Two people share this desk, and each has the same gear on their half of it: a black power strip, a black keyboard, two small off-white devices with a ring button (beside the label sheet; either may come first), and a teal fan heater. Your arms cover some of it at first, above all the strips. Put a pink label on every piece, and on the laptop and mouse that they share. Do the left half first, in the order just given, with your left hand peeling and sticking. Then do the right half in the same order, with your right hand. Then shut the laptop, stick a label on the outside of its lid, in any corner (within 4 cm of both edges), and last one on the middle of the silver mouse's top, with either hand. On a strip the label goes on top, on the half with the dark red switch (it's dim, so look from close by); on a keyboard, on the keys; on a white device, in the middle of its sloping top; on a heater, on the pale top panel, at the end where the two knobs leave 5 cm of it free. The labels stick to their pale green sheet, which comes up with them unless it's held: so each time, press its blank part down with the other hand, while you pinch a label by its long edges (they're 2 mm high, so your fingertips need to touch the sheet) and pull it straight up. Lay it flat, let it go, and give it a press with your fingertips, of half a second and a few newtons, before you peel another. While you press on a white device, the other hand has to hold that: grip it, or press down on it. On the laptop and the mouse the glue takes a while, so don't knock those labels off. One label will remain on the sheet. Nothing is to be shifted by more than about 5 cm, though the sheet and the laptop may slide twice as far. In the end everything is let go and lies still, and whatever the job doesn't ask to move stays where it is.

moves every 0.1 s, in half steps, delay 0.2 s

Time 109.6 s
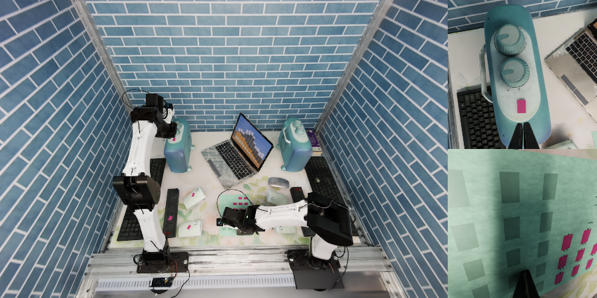C550 R521719325497592540498460592000 L440652401507586550599500485000

R498484499500500500500 L507516474498508504500
R500466500 L510518449498514508500
R500450500 L512498432506518510500
R502438517493500501500 L517480423514522512500
R502426535487500503500 L521474423518526514500
R505434561480500503500 L521484428517528515500
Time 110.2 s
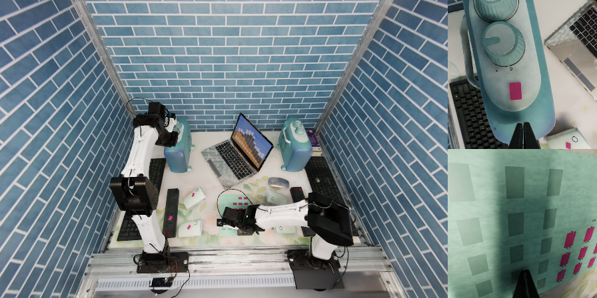C550 R522719324499593537497463593000 L440661393507590543598502480000

R512450573477500502500 L520496430512528515500
R518468574473496500500 L519506429510528516500
R519484568471490496500 L518506426508528515500
R519498564467488494525 L519506424508528515500
R517500563469488495525 L521506423509528514500
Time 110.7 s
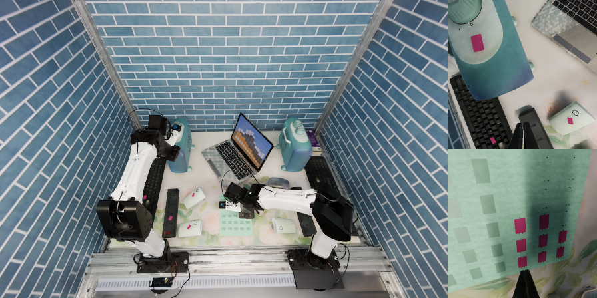C550 R525711339500597524503477597000 L444663375507589544592512462000

R515502555470488498518 L527512426508528515500
R514504548473490500500 L530518428508528515500
R509508527478490500500 L536524435508526515500
R504510513480490499500 L538528439506524514500
R501510503487492500500 L544532446506524514500
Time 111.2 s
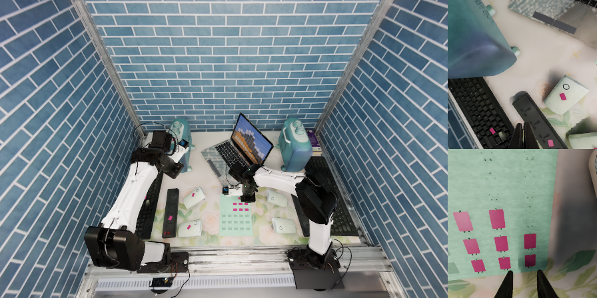C550 R528715351501600508502492600024 L450666361507589544583520448000

R497510501493494501500 L545534451506524514500
R495512502497494501500 L551538459506522514500
R495516502 L551538466507520513500
R496514503 L553538471507518513500
R500508500 L553540476508516511500
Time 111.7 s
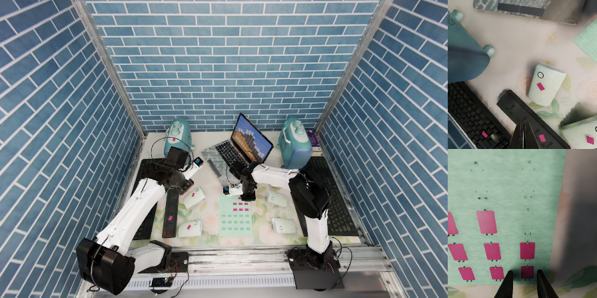C550 R529719352502600501499499600024 L461674349507590542568527432000

R503508499 L553540476508514511500
R503508499 L555540476508514511500
R503508499 L555542476506512510500
R503508499 L554546478505512512500
R501508498 L552550477503512511500
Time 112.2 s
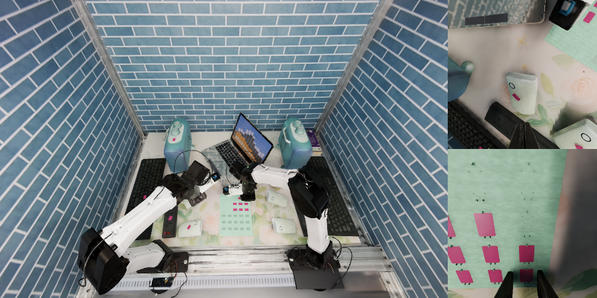C550 R529719352502600501499499600024 L475683342506590542549534420000

R501508498 L554550478503512511500
R501508498 L555550476503514511500
R501508498 L555548476506514510500
R501508498 L555548476506514510500
R501508498 L553548476505514512500
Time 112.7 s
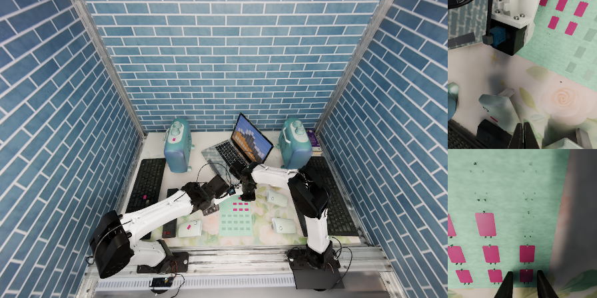C550 R529719352501600501498499600024 L487692337505591541534537414000

R501508498 L555550476503514511500
R501508498 L555548476503514511500
R502508496 L556546479504514509500
R502508496 L559542481505516507500
R502508496 L557536486506514505500
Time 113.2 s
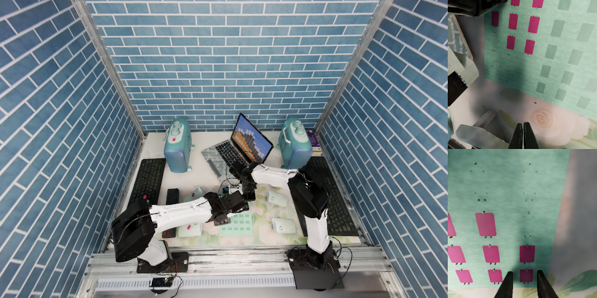C550 R529719352501600501497499600024 L499703330501592540516539409000

R502508496 L550532490507514504500
R501508498 L534528495505510503500
R501508498 L522526500505508503500
R501508498 L512518504504506500500
R502508496 L507512504504504500500
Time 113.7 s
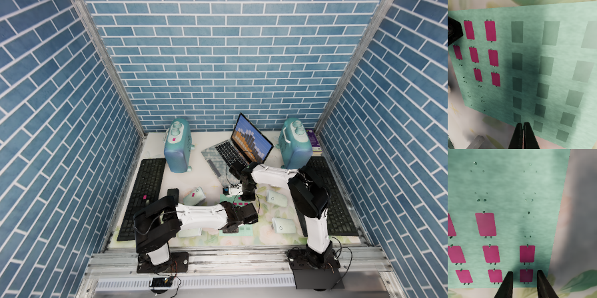C550 R529719352501600501497499600024 L508713326500592540504540408000

R501508498 L503510504
R501508498 L496516500
R501508498 L491520500
R502508496 L489522499
R502508496 L487524498
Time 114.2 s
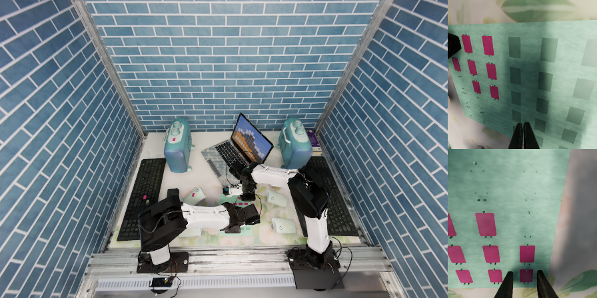C550 R529719352501600501497499600024 L510715327503591541502541409000

R501508498 L486526497
R501508498 L486524497
R501508498 L483522494
R502508496 L481520488497500505500
R501508498 L480518487495500506500
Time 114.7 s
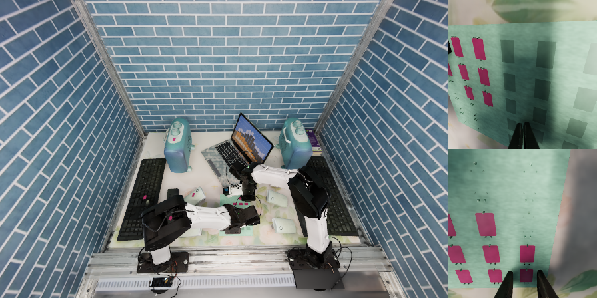C550 R529719352501600501497499600024 L510718327503591541502541409000

R501508498 L481516488495500506500
R502508496 L483514489496500507500
R501508498 L483514489496500507500
R502508496 L481514488496500507500
R501508498 L483514489496500507500
R501508498 L483514489496500507500
R501508498 L483512489495500506500
R502508496 L484512492495498504500
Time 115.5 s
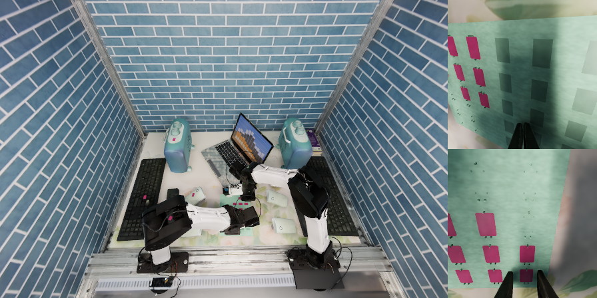C550 R529719352501600501497499600024 L510719326503591542501542409000

R502508496 L484512492495498504500
R501508498 L484512492495498504500
R501508498 L484512492494498504500
R501508498 L485512490493498505500
R502508496 L485512490493498505500
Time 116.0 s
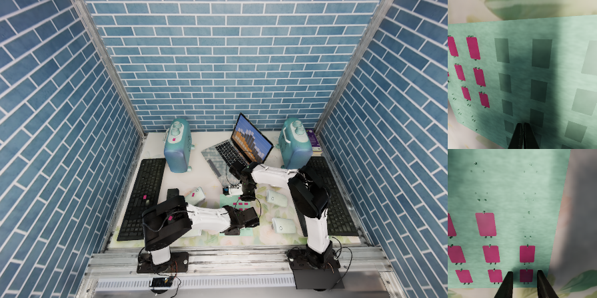C550 R529719352501600501497499600024 L510719326503590543501543410000

R502508496 L486512488493498505500
R501508498 L487512491493498505500
R501508498 L487510491493498505500
R501508498 L485512490493498505500
R501508498498502499494 L491520486491500504500
R501508498498502499494 L496528482487502503500
R501508498498502499490 L495532479485502503500
R502508501500502500493 L493536478485502503500
R502508501501502498482 L490540475482502504500
R503510499501502498486 L489544469479502505500
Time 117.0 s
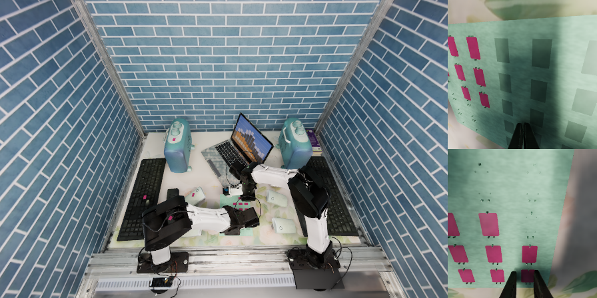C550 R528719352501600500497500600016 L510719326503590543501543410000

R501502503499502497490 L487548469477502506500
R499492506499502497490 L487552464477502506500
R498484508499502497490 L487552464477502506500
R495476509 L487552464477502506500
R496460507 L486552466477502506500
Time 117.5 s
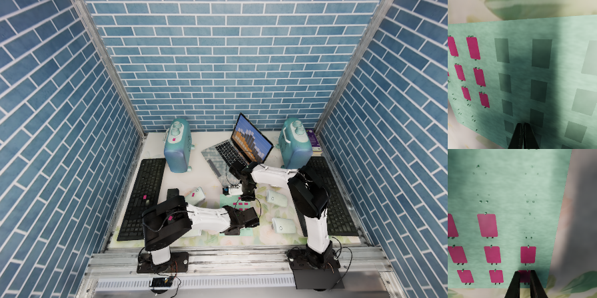C550 R528719352502600500497500600011 L510719326503590543501543410000

R496444507 L486552466477502506500
R496428507 L486552466477502506500
R496414507505502503490 L486552466477502506500
R507402508505512503490 L486552466477502506500
R516390508507522504490 L486552466477502506500
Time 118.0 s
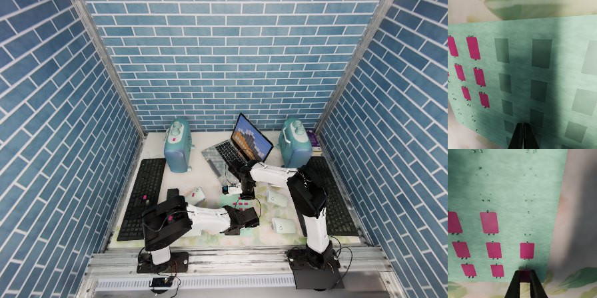C550 R528717352503600498497502600011 L510719326503590543501543410000

R537388515507534504490 L490542472479502505500
R557390520507542504490 L490534479485500503500
R573404524507546504490 L494524486489500503500
R578416522507546504490 L495514493495500502500
R580426519507546504490 L495514493493500501500
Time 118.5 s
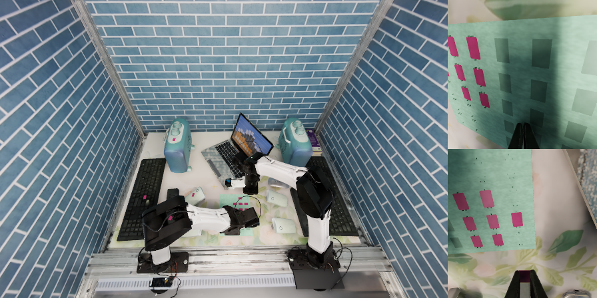C550 R533707355503600498511502599011 L510719326503590543501543410000

R582436515505544503490 L495514493493500501500
R586444508504544500490 L496514491492500503500
R587448506504544500490 L496514491492500503500
R586452499506544501490 L497514492493500501500
R588454496506544501490 L497514492493500501500
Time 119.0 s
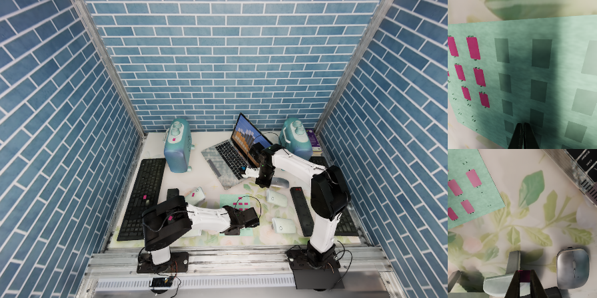C550 R550701360502600497540502591011 L510719326503590543501543410000

R586458490508544502490 L497514492493500501500
R585460488508544502490 L497514492493500501500
R582466481508542502490 L497514492493500501500
R577470481511542501490 L498514490493500501500
R574476478511542501490 L497514489492500503500
